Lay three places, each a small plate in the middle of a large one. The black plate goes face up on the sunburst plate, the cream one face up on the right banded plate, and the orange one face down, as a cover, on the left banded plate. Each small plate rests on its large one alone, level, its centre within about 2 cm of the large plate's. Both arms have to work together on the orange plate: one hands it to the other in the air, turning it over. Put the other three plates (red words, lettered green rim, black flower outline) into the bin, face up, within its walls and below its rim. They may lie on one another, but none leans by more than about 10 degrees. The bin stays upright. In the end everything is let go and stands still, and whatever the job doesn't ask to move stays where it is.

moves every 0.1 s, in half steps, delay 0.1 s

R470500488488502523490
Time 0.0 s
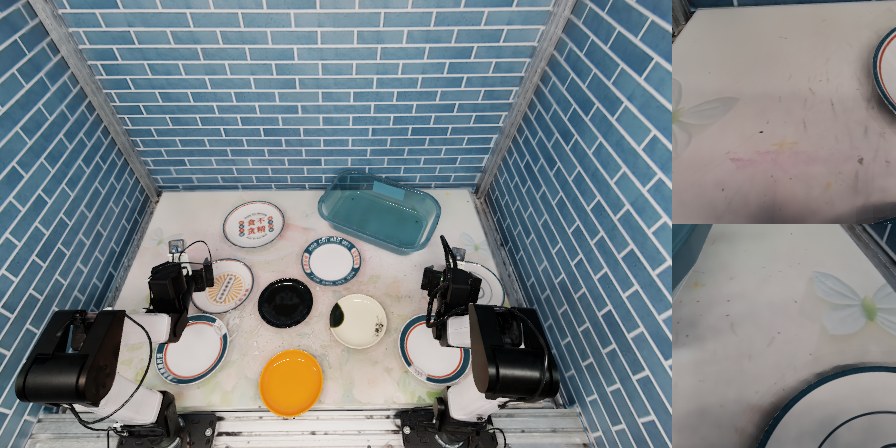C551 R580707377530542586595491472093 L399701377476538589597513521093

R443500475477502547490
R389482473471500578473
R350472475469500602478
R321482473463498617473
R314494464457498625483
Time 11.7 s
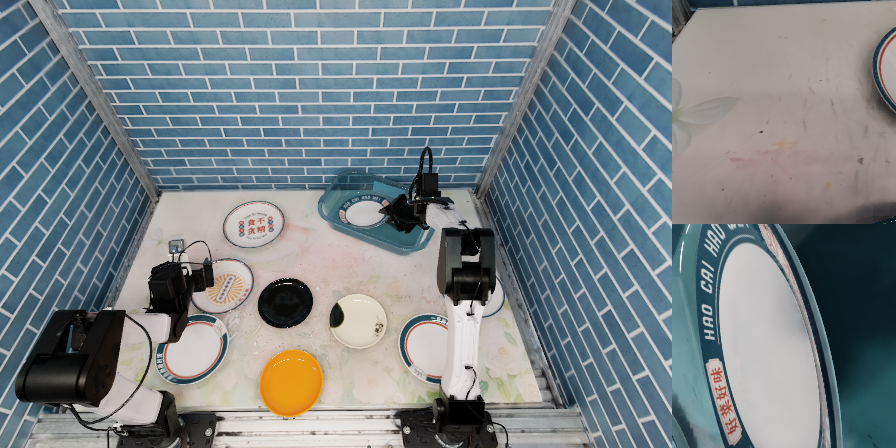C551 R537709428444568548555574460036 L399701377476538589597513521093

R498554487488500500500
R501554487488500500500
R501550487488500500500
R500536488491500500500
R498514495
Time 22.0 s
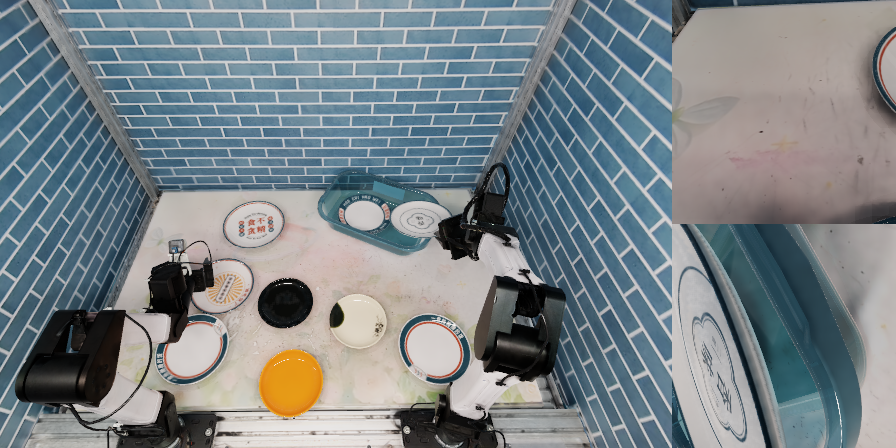C551 R565689400466572561534569437005 L399701377476538589597513521093

R384464633529442498496
R382470627526444498496
R391484611526450498496
R400496596527456501496
R430506562522468501496
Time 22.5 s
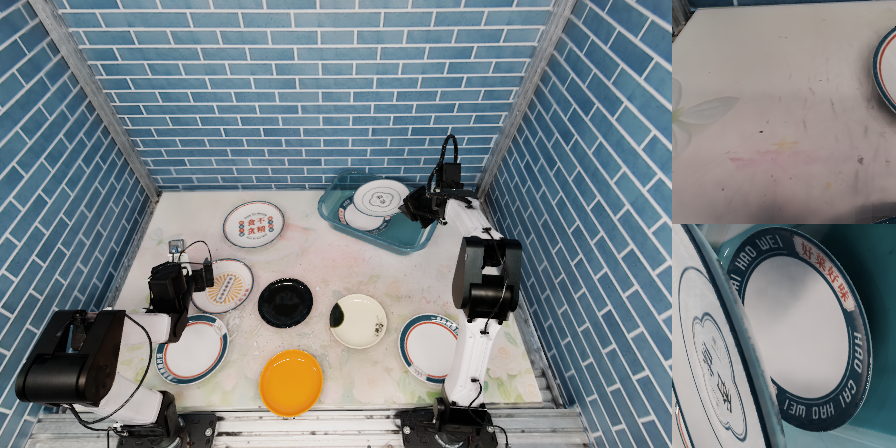C551 R544694423450569552552572455005 L399701377476538589597513521093

R457508540520480502496
R479486530520488502496
R488464530521492503496
R488458530523492504497
R488458530523492504496
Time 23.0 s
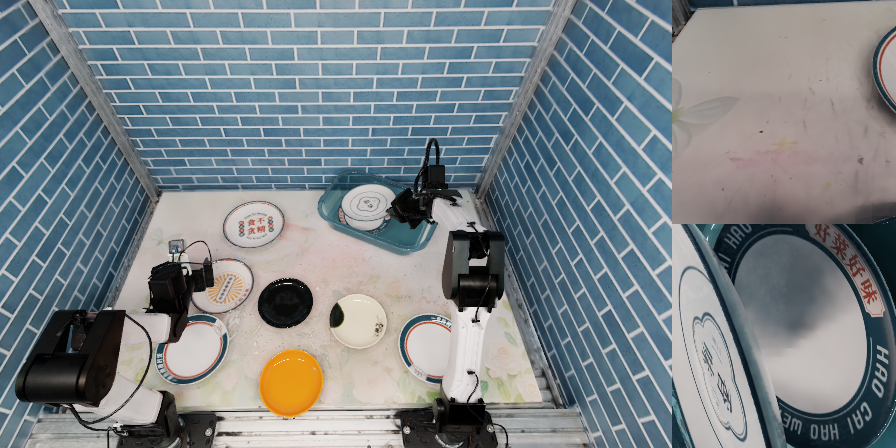C551 R540700424447570548554571456005 L399701377476538589597513521093

R488458530523492504496
R489460528523492504497
R490462526521492503496
R493468521515494501496
R496476516511496501496
R498488508
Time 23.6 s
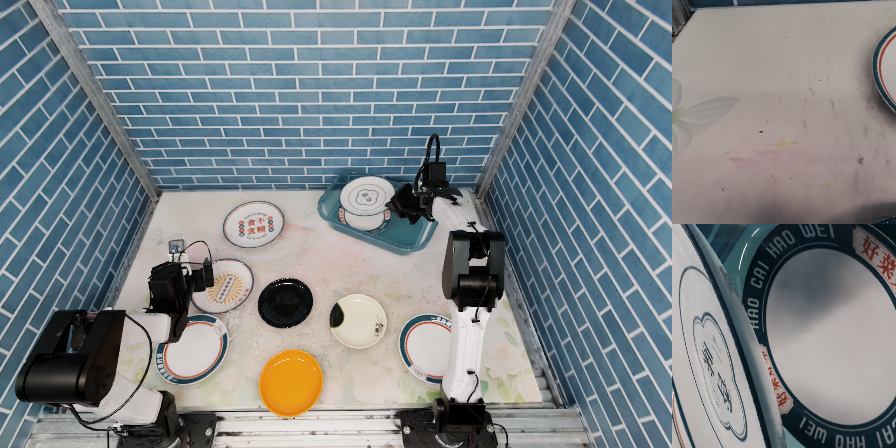C551 R538694428444564553555576465005 L399701377476538589597513521093

hold
R499508497
R502508496
R502506496
R501504498
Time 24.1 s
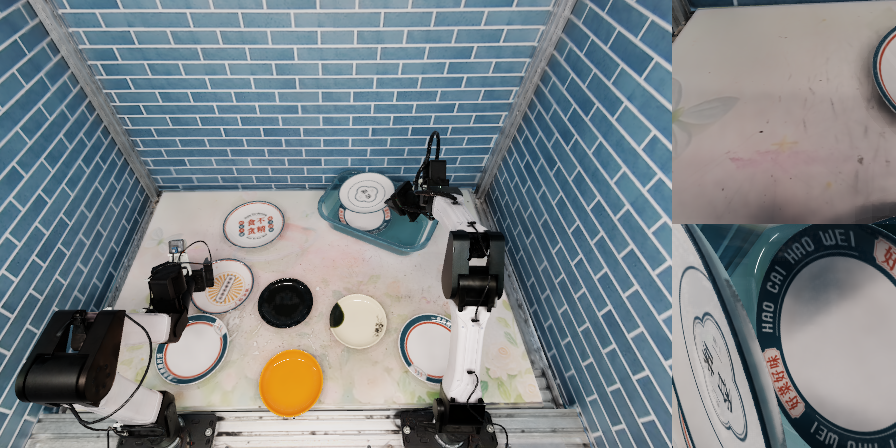C551 R538694428444564553555577466005 L399701377476538589597513521093

R501504498
R501504498
R501502498
R501502498
hold
R498532499493502501497
R497562501488502500497
R496590500484502500497
R496604500482502499497
R496586500485502499497
